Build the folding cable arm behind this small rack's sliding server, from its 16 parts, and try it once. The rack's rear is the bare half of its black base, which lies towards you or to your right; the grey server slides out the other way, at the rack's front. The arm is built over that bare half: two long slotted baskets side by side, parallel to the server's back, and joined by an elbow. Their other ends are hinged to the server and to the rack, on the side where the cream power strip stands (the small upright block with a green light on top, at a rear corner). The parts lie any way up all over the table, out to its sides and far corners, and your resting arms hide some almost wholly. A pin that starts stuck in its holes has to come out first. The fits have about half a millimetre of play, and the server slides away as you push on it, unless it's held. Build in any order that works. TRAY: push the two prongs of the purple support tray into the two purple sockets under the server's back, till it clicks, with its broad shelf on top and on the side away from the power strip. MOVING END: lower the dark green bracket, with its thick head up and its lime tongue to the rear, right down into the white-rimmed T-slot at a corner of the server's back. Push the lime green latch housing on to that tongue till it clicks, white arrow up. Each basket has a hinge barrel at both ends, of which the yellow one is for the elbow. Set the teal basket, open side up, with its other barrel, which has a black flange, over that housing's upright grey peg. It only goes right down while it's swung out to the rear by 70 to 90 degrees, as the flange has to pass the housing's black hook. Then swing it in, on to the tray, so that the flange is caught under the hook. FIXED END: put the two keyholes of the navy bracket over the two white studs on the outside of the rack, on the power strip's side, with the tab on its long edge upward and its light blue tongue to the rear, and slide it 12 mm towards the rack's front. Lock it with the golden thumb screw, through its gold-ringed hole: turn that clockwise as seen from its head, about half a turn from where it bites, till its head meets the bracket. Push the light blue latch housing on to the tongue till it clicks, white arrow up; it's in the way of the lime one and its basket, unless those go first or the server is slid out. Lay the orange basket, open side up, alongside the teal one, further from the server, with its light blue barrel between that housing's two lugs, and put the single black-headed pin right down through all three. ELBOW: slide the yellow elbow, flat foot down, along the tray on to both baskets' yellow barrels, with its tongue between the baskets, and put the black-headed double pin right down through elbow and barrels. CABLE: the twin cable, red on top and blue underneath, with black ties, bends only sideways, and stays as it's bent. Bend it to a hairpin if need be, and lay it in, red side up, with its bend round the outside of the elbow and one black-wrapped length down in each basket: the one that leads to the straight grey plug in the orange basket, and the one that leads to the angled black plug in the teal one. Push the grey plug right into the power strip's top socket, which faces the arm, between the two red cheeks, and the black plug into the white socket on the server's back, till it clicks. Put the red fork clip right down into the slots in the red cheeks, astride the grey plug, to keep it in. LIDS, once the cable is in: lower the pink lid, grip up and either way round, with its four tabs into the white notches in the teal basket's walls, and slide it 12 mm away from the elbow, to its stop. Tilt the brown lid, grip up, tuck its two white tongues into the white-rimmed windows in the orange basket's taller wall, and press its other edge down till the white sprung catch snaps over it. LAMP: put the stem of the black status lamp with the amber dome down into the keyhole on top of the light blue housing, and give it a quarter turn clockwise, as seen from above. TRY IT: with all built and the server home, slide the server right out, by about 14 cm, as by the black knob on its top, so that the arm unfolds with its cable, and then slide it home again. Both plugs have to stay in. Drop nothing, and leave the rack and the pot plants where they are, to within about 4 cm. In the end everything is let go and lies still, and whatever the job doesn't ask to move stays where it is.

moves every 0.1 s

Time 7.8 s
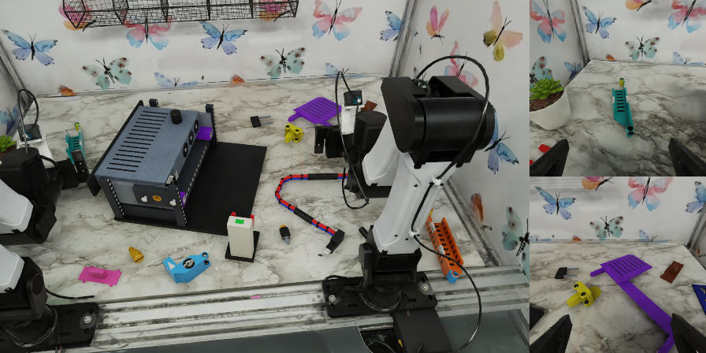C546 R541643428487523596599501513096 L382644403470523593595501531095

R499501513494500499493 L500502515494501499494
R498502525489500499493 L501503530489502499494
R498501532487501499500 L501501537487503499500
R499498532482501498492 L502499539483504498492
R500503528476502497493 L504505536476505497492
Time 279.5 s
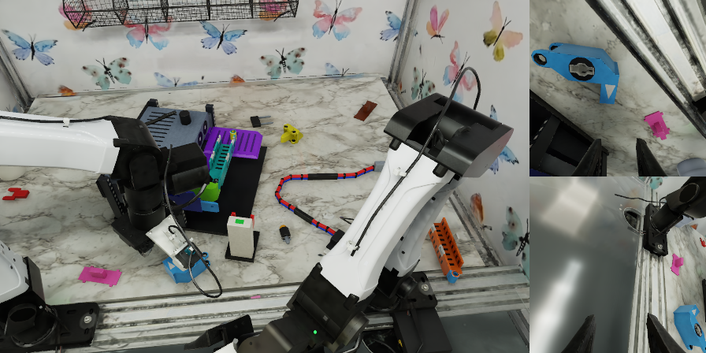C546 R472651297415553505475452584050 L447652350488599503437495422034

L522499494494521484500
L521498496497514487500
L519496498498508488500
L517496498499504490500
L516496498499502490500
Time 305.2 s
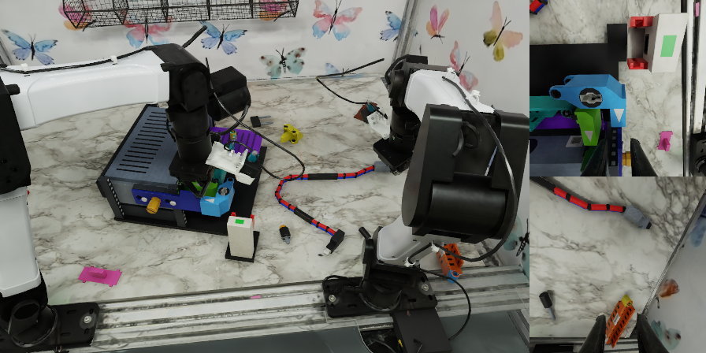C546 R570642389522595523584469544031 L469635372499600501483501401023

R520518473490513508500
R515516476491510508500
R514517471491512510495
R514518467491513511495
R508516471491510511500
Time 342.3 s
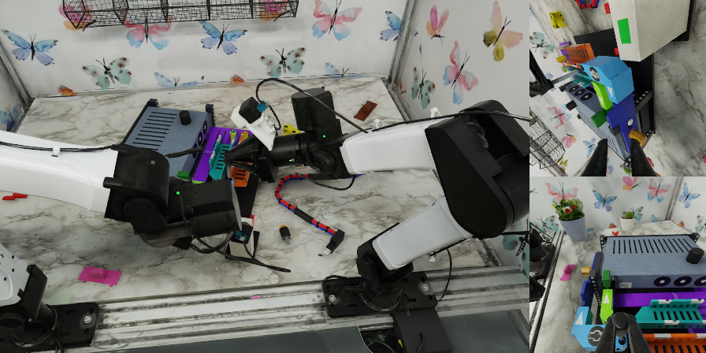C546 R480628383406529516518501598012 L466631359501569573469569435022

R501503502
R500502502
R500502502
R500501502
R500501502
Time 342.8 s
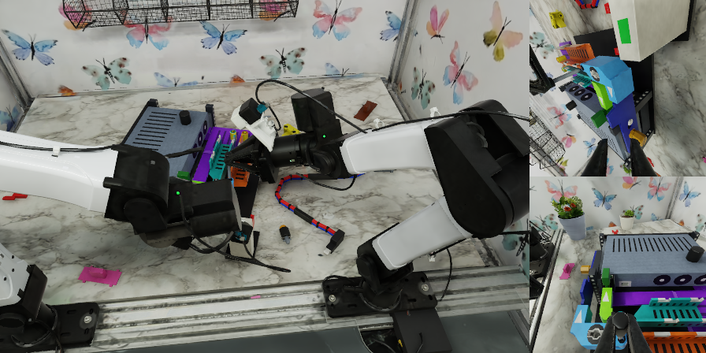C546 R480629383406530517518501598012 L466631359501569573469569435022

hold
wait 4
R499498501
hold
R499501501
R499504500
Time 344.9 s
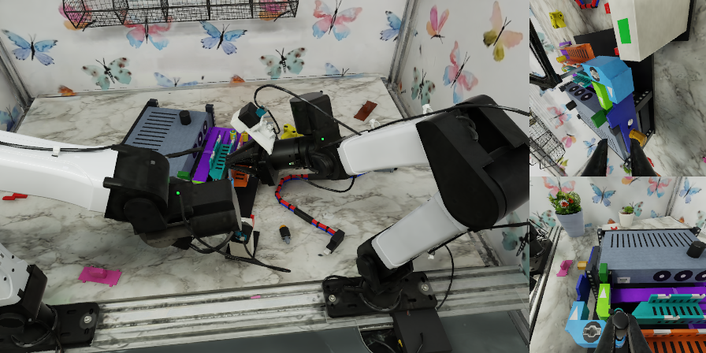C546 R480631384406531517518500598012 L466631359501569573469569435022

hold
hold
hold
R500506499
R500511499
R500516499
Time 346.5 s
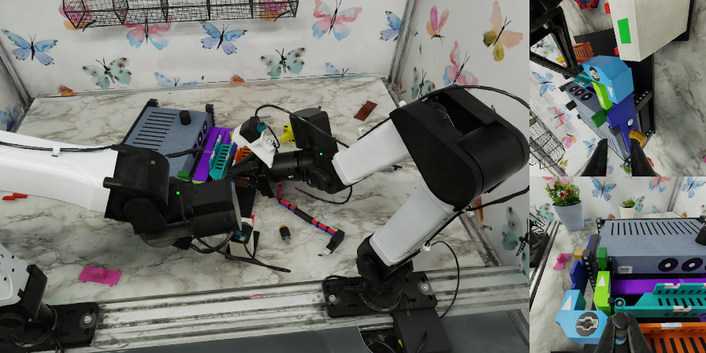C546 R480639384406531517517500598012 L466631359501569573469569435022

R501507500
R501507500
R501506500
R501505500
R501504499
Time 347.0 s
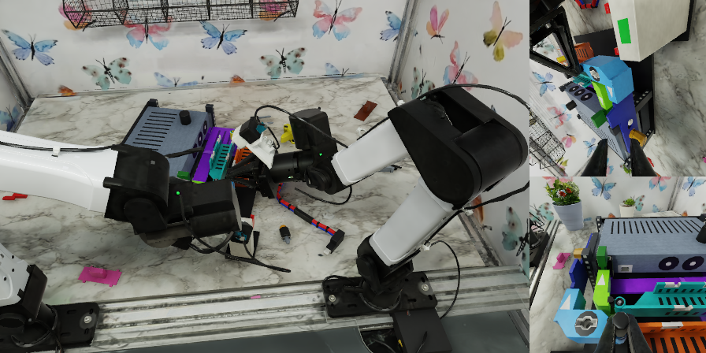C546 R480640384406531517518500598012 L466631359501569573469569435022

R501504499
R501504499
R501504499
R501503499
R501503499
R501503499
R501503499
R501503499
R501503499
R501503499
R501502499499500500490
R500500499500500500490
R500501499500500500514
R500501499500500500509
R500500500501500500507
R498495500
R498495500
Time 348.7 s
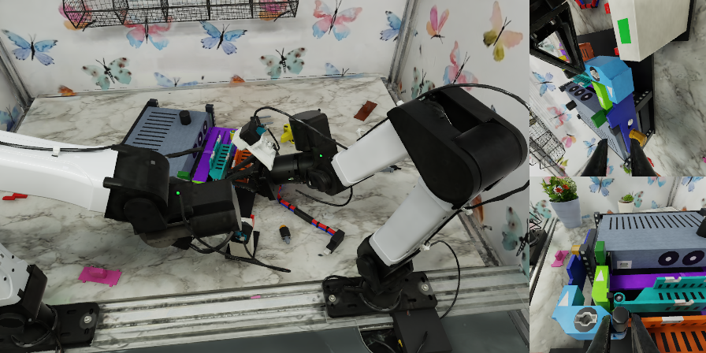C546 R481641384407533517519501598021 L466631359501569573469569435022

R498496500
R498496501
R498496501
R498496501
R499496501
R499496501
R499496501
R499496501
R499496501
R499496501
R499496501
R499496501
R499496501
R499497501
R499497501
R499497500
R499498500
hold
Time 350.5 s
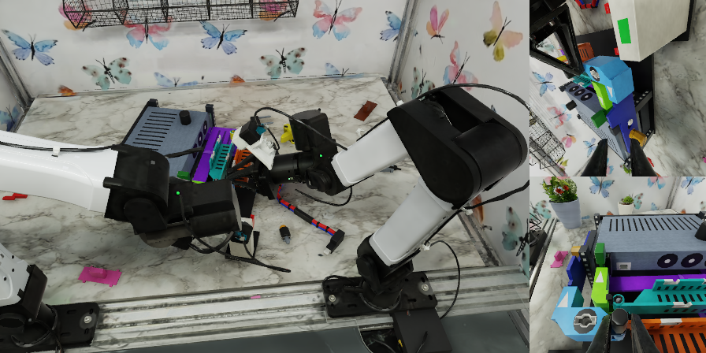C546 R481641384407532518519500598021 L466631359501569573469569435022

hold
R510495498
R520492496
R529489493
R534492489497498499500
R536508492495493498493
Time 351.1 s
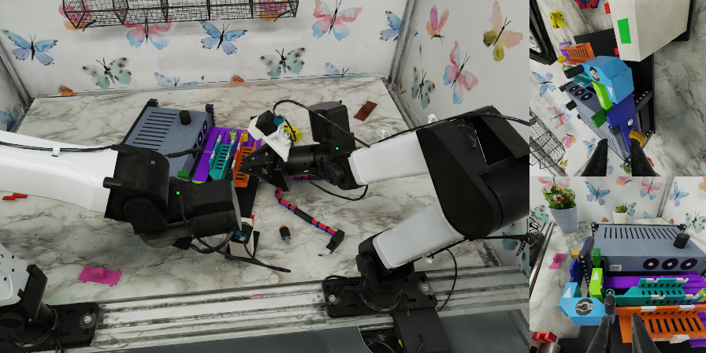C546 R489635385407529522521495598019 L466631359501569573469569435022

R537521496494489497493
R534526500494487497500
R522522508497486500500
R512518513499486504500
R507519520500488506500
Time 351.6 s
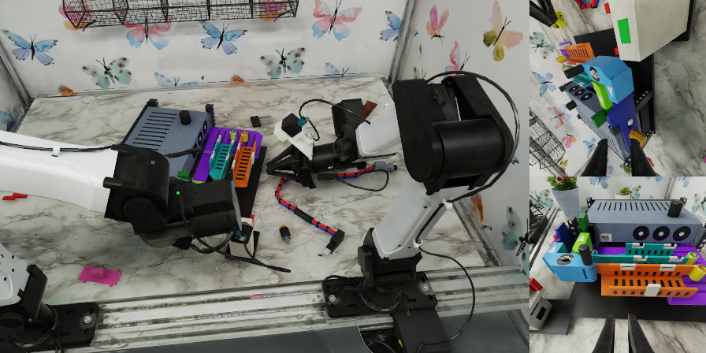C546 R500645393407534512512499599014 L466631359501569573469569435022

R505520523500490507494
R504518525501492508494
R503516524501494508500
R502510515500496507500
R497503512499497506493
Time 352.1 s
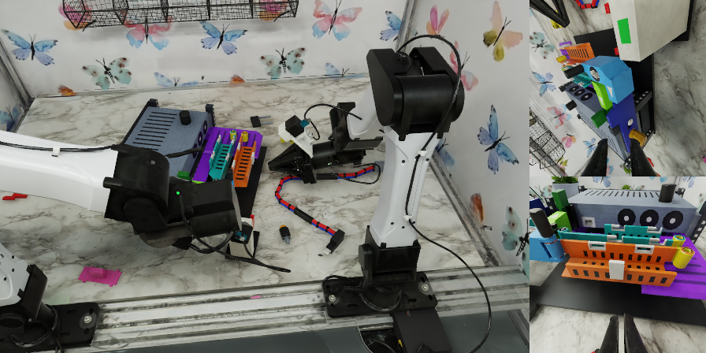C546 R502654404405530506505497600003 L466631359501569573469569435022

R493498511499498505493
R491497513498498504500
R491498511497499504500
R492499508495499503500
R494500506494499503500
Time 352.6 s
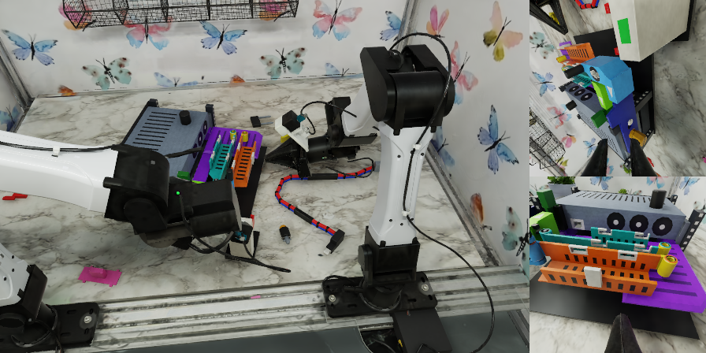C546 R499654410404528506505493600000 L466631359501569573469569435022

R494499505494499503500
R494500505494499503500
R494500503494499502500
R495501503494499502500
R497501501494499502500
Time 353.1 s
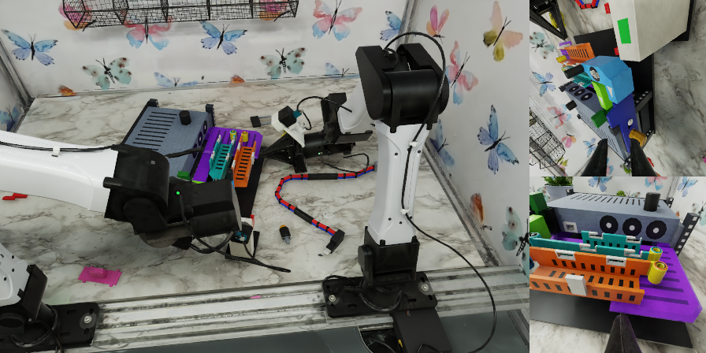C546 R497653413404527506504493600000 L466631359501569573469569435022

R499502499494500502500
R499502497494500502500
R499502496494499502500
R500503495494499501500
R500503494493499501500
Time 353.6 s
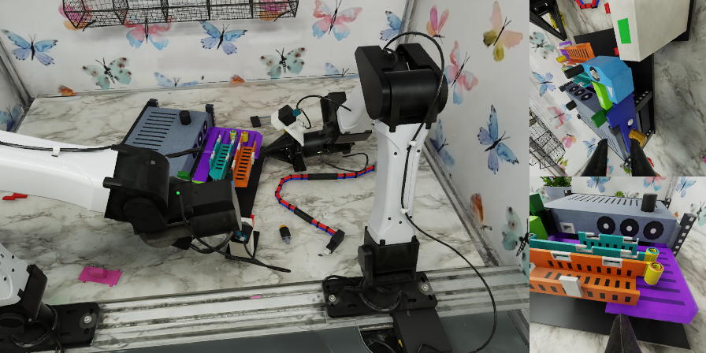C546 R497653414404527506505494600000 L466631359501569573469569435022

R500502495494499501500
R499501496496499501500
R500499498
hold
hold
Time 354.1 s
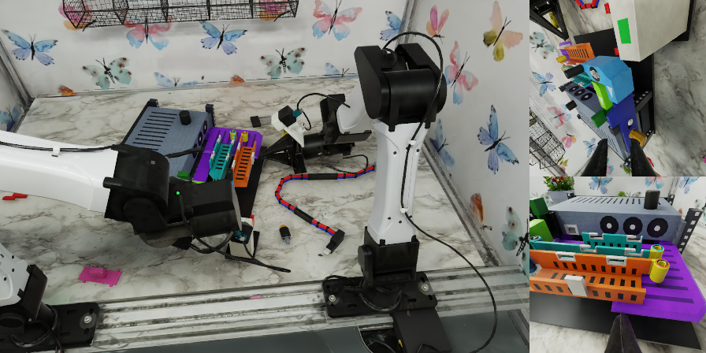C546 R497654412404526504504499600000 L466631359501569573469569435022

hold
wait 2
R498499501
R496499501
R495498502500500501500
R494498502
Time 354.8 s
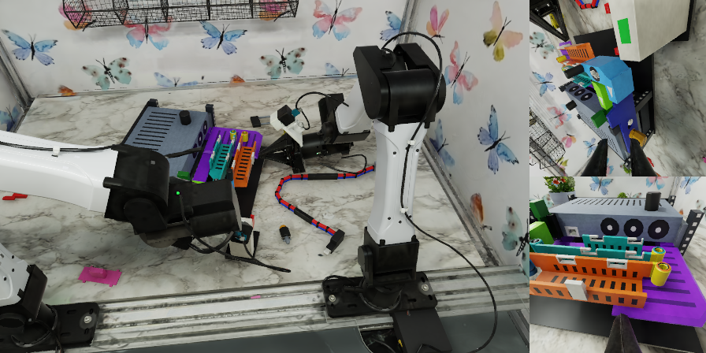C546 R496653412403526504504499600000 L466631359501569573469569435022

R496498502
R498499502
R498499500
R497499499501499501500
R495498498
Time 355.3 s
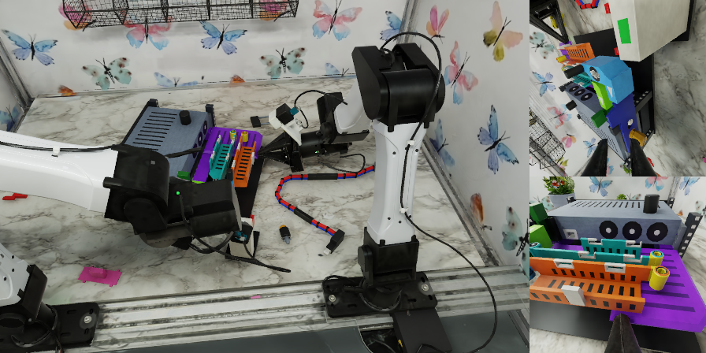C546 R495653413403525504504500600000 L466631359501569573469569435022

R494498496502498501500
R493497495502497502500
R492497495503497502500
R490496494503496502500
R489495493503496503500
R490496493503496502500
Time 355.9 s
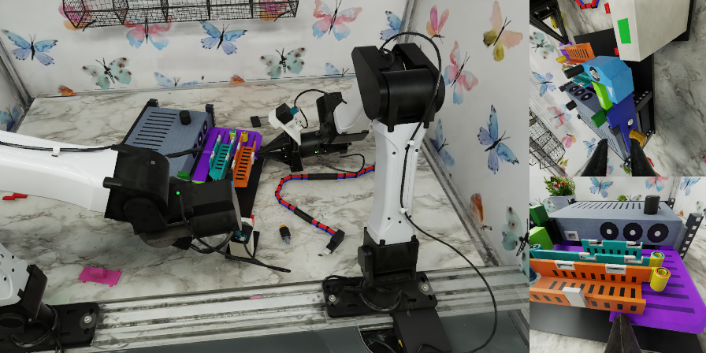C546 R495653413403524503503501600000 L466631359501569573469569435022

R490496493503496502500
R490496494503496502500
R490496494504496502500
R490496494504496502500
R490496494504496502500
R491496494504496502500
R491496494504496502500
R491496494504496502500
R491496494504496502500
R491496495503496502500
R491496495503496502500
R491496495503496502500
R491496495503496502500
R495497496503497501500
R499498497502498501500
R503498498501499501500
R506499499499500500500
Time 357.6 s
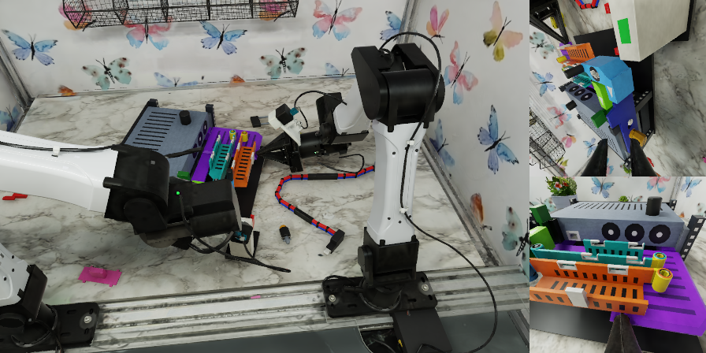C546 R495653412403524502502500600000 L466631359501569573469569435022

R513493501498501498500
R520488504497503495500
R520490511495506489514
R520494516493509484508
R518501518492511479507
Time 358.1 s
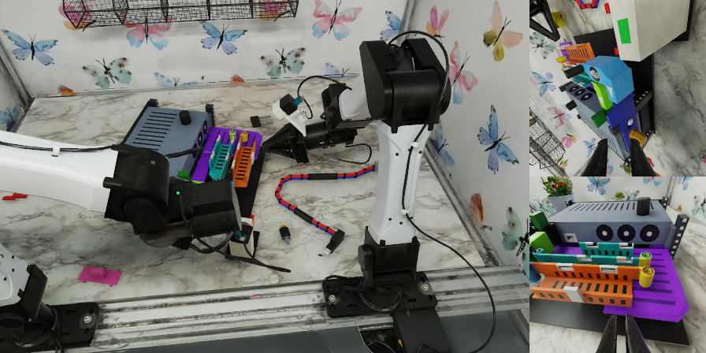C546 R498649415405530504505504600009 L466631359501569573469569435022

R519506518490512476500
R523506516490513474511
R526504515489514473510
R528502515490514472505
R529502516490514472500
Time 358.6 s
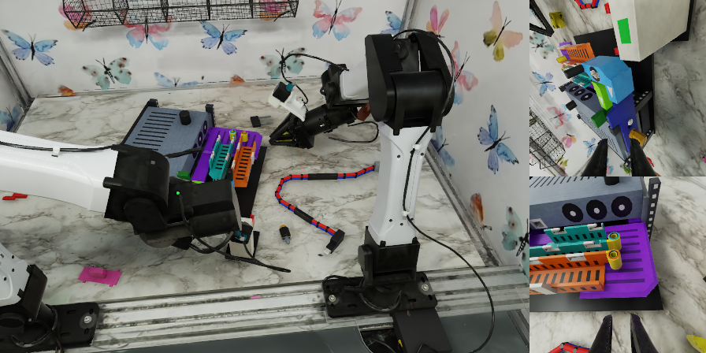C546 R503650422417554510519511598019 L466631359501569573469569435022

R529503518490514472500
R529503518490514472500
R528505521489515472500
R528510523488515472500
R529515524488515472511
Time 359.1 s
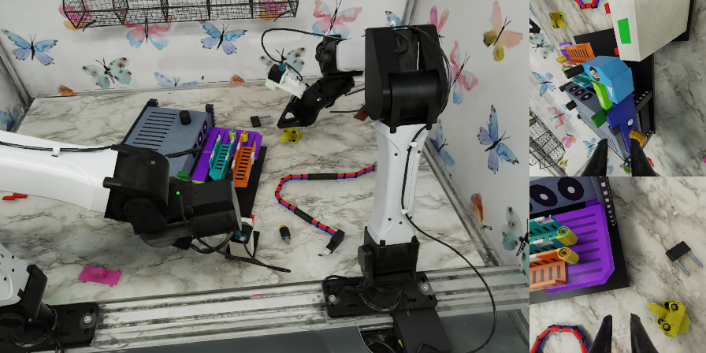C546 R509647433436576516535509593021 L466631359501569573469569435022

R530515522488515472511
R526513512491512479506
R526509510493512480505
R526507509493511481505
R524505513494511481500
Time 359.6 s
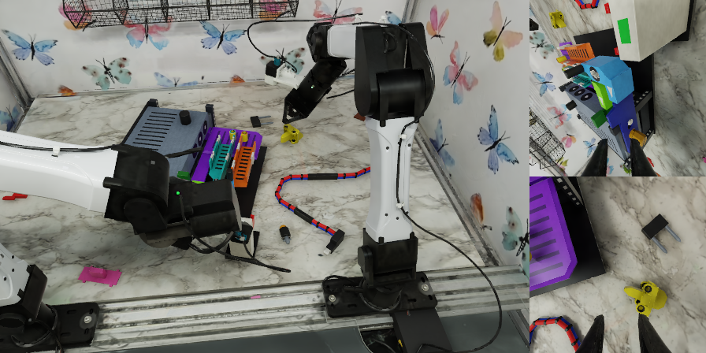C546 R513648441455588516547507588034 L466631359501569573469569435022

R521505510496509484500
R521506505496508485500
R521506503496507486500
R521504506497507487500
R520503507497507487505
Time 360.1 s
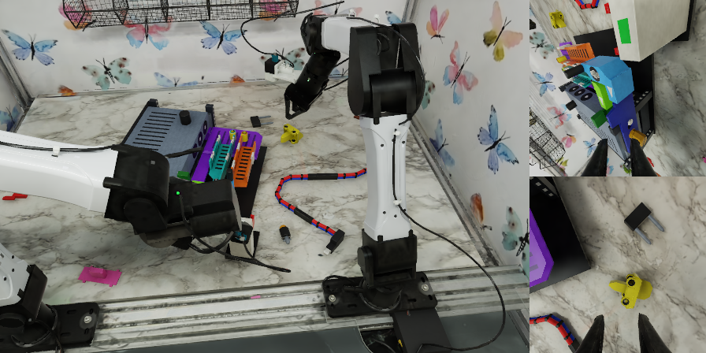C546 R516648444467593517553504585035 L466631359501569573469569435022

R520502507498507487500
R519503506498507487500
R518504503498506489500
R517504501498505491500
R515504500498504493500
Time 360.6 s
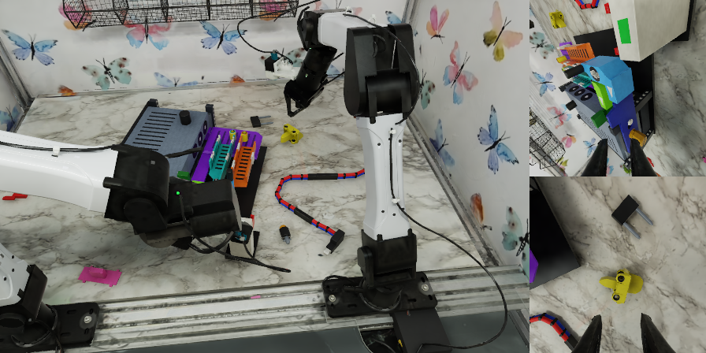C546 R518647446474595517556500583038 L466631359501569573469569435022

R514504500498503494500
R513503501499503494500
R513503501499503495500
R511503501499503496500
R509502501499502497500
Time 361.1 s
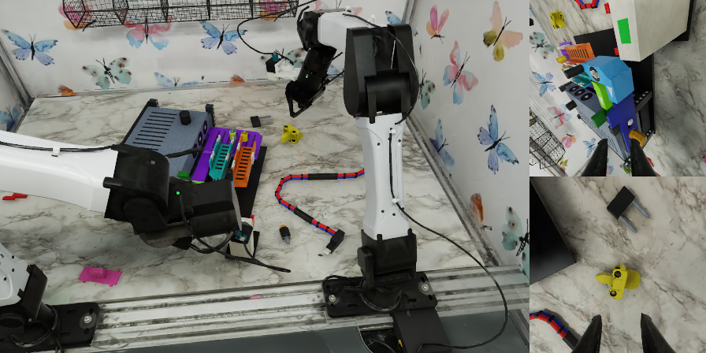C546 R519648446478596517557499582038 L466631359501569573469569435022

R505501501
R503500501
hold
hold
hold
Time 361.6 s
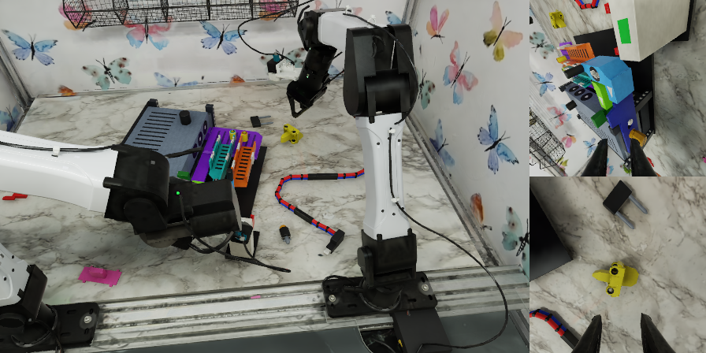C546 R521648447480597516558498582038 L466631359501569573469569435022

hold
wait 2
R497500499500505500500
R495500497500511500500
R494500496500516500500
R494500493500519500500
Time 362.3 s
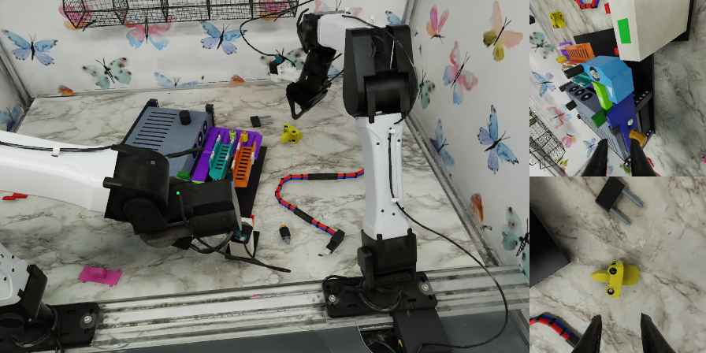C546 R521650446482597516566500575038 L466631359501569573469569435022

R494496495502514500500
R495490499504509500500
R497484502505504500500
R498484502505502500500
R498484501505501500500
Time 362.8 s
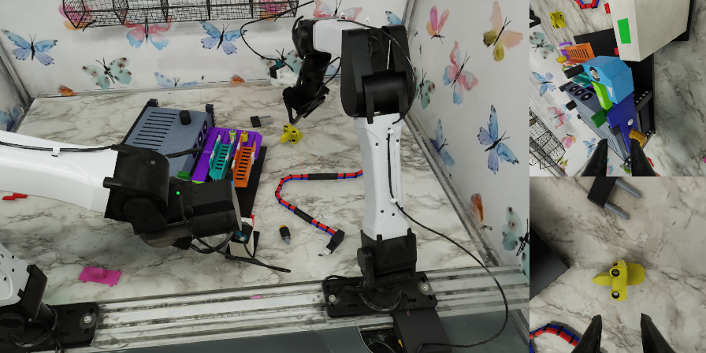C546 R520652445485598516573501568038 L466631359501569573469569435022

R497484501505500501500
R497486501504500501500
R498492500
hold
R500505498
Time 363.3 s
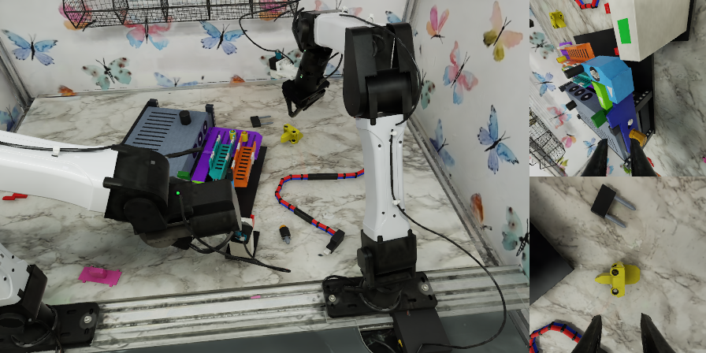C546 R519647445484597520573498568038 L466631359501569573469569435022

R500505499
R500504499
hold
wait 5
R497513502
R495522504
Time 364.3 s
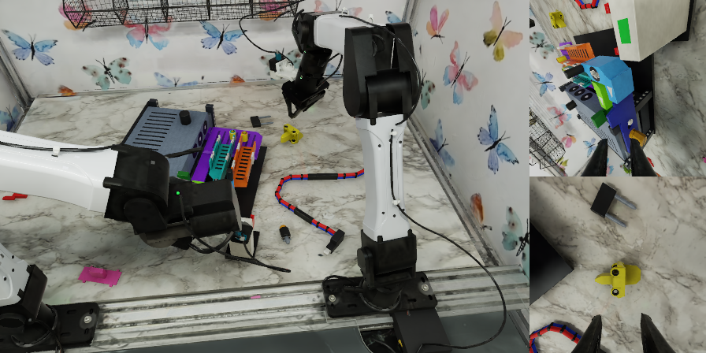C546 R519648445484597520573498568038 L466631359501569573469569435022

R495523504
R495526505
R496525505
R496523505499500500500
R497522504
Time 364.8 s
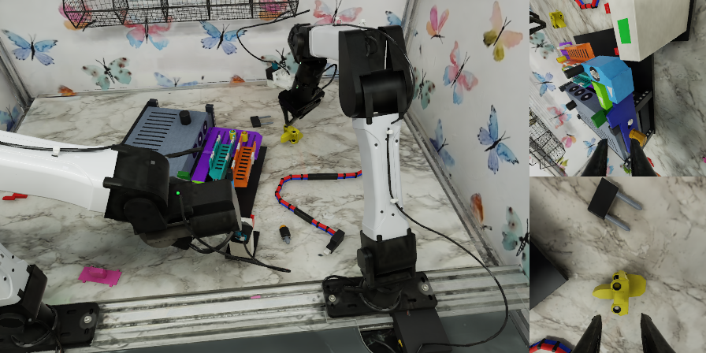C546 R517655447483597520573498568038 L466631359501569573469569435022

R497520503
R498518502
R498516502
R498516502499500500494
R498517501498500500494
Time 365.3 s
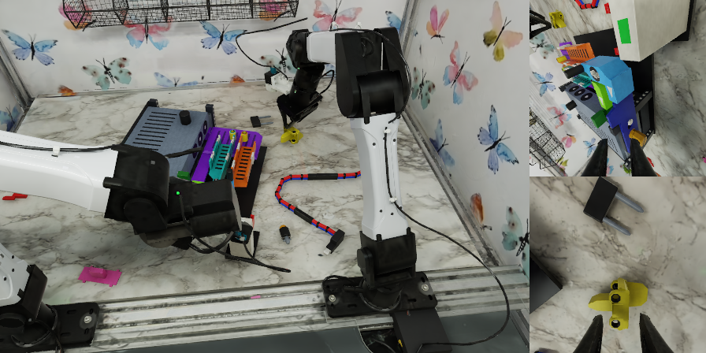C546 R516659448483596521573498568035 L466631359501569573469569435022

R498518500
R499516500
R499513499
R499510499
R500509499
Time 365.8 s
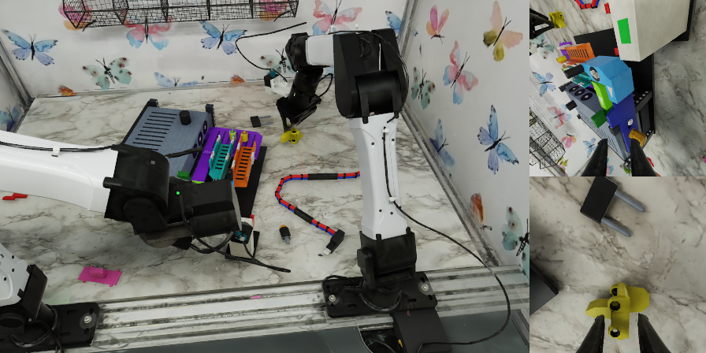C546 R516661448483596521573498568033 L466631359501569573469569435022

R500509498
R500509498
R500508498
R500506498
R500502499
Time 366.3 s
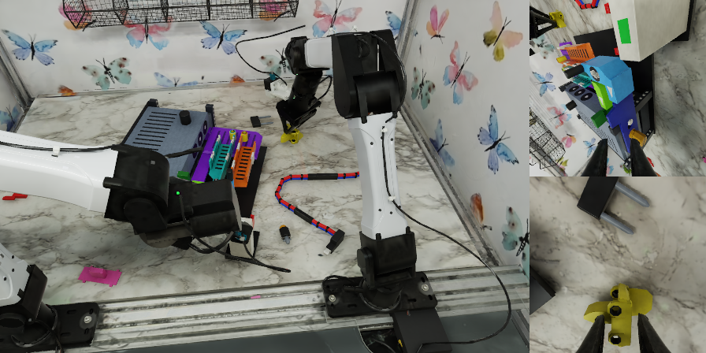C546 R516663448484597519573499568033 L466631359501569573469569435022

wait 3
R499498500
R499498500501500501500
R499497500
R499498500
R499496501502500500467
R499496501502500500467
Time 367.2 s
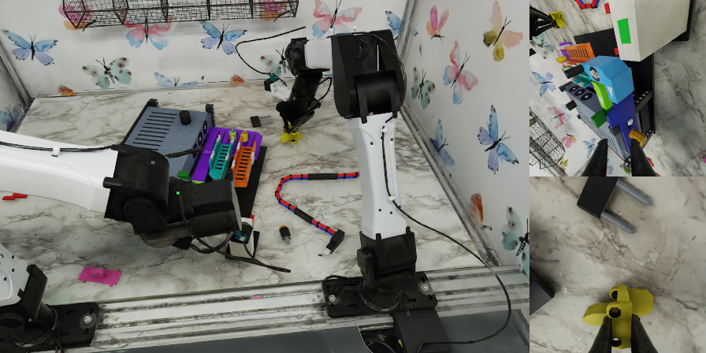C546 R516664448483597519573499568018 L466631359501569573469569435022

R500496501501500500482
R500496500501500500482
R500496500501500500482
R500496500
R500496500
R500496500
R500496500
R500497500
R500497500
R500497501
R500497501
R501497501
R501497501
R501497501
R501498501
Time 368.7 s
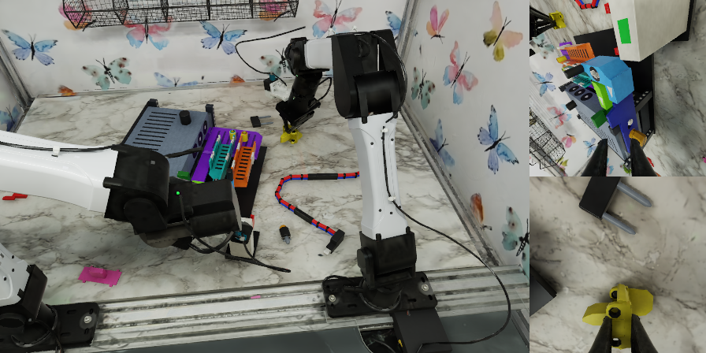C546 R516663448483597520573499568018 L466631359501569573469569435022

R501498501
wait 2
R500499502
R500499502
R500498502
R500485502
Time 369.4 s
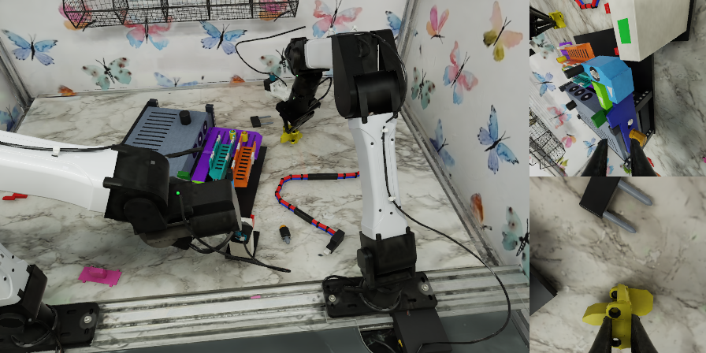C546 R516663447483597519573499568018 L466631359501569573469569435022

R499472502
R486462501501492500490
R473458498500485499490
R463462490499479499490
R458471483496475498490
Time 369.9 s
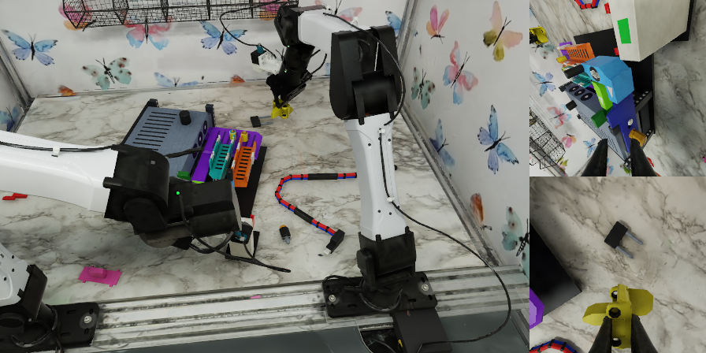C546 R507643451480595525564493576018 L466631359501569573469569435022

R462485474492474496490
R465492471490474496490
R469501467489475496490
R473506467489477496490
R478511470490480496490
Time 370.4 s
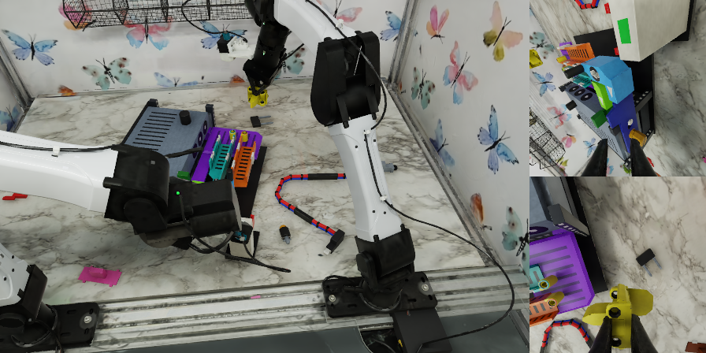C546 R493631444477595519539492592018 L466631359501569573469569435022

R482520477491483497490
R486528481492486498490
R488532486492489498490
R488532489493491499490
R487525492495492500490
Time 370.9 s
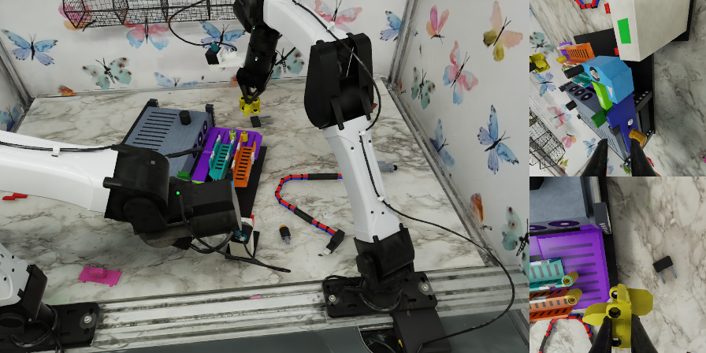C546 R490633438477597512526494596018 L466631359501569573469569435022

R488525493495492500490
R488525493496493500490
R488525493496493501490
R489525493495494500490
R491518495497495501490
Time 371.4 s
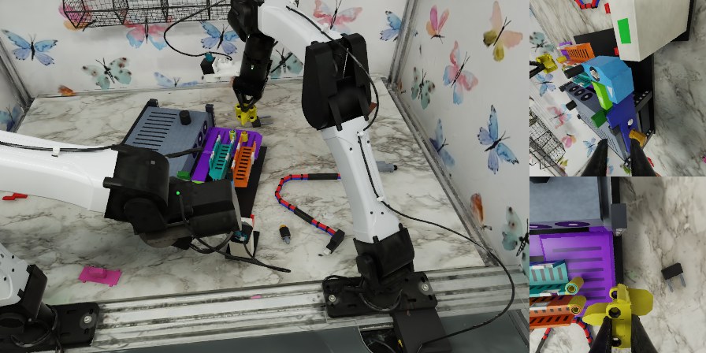C546 R487637436478597509521496598018 L466631359501569573469569435022

R492514497497496502490
R494514497497497501490
R495513497497497501490
R495513497496497501490
R495513496496497501490
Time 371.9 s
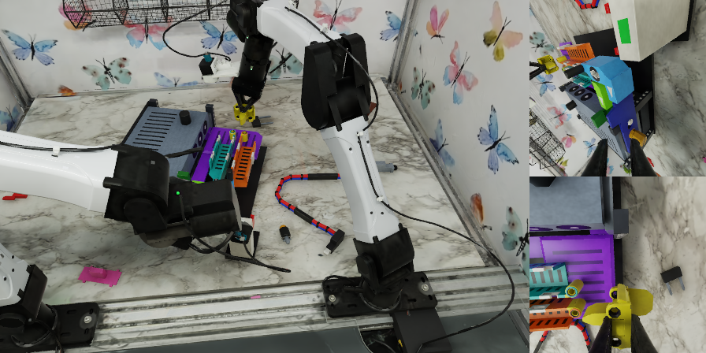C546 R486637437477597509519495598018 L466631359501569573469569435022

R496513496496498501490
R497513497497499500490
R498512498
R499508500
R499504500
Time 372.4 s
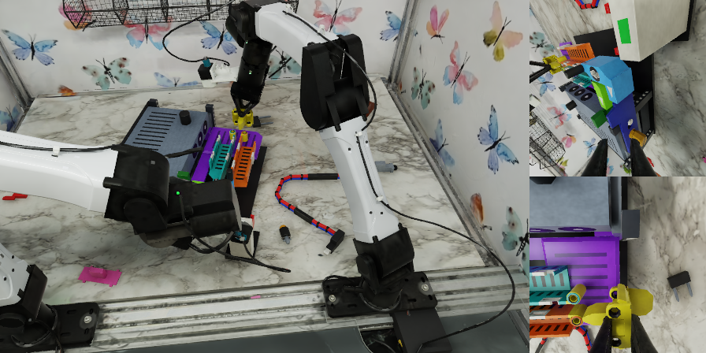C546 R485641436476597506518498598018 L466631359501569573469569435022

hold
hold
hold
R500502499
R500504498
R500505498
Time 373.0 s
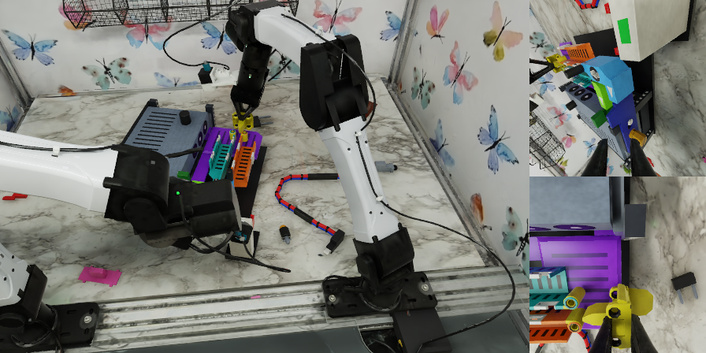C546 R485643435477597504518500598018 L466631359501569573469569435022

R499502499
R499499500503500501490
R499498500503500502490
R499498500
R499498500
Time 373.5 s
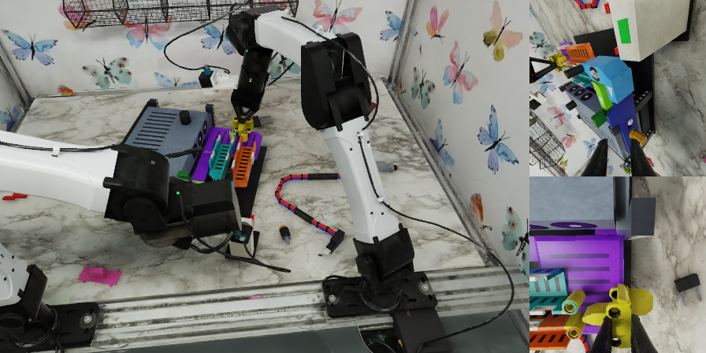C546 R485645435476597505517499598018 L466631359501569573469569435022

R499498500
R500498500
R500498499
R500498499
R500498499
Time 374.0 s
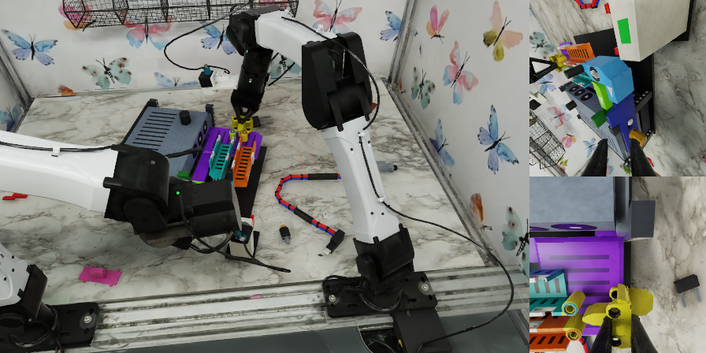C546 R485645435475597506517498598018 L466631359501569573469569435022

R500498499
R500498500
R500498500
R500498500
R500498499
R500498500
R500498496
R500498493
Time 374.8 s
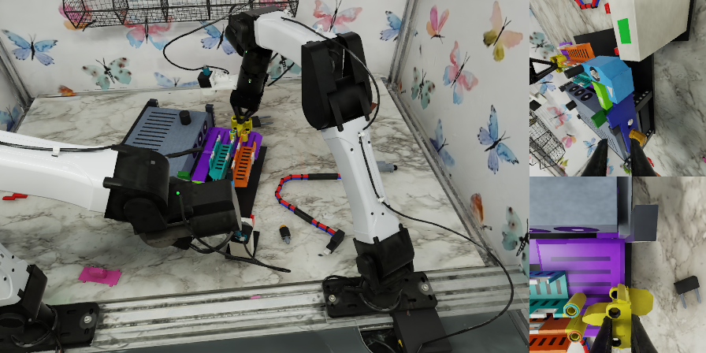C546 R484645434475597506517498599018 L466631359501569573469569435022

R500499490
R500499489
R500499489
R501499490
R501499490
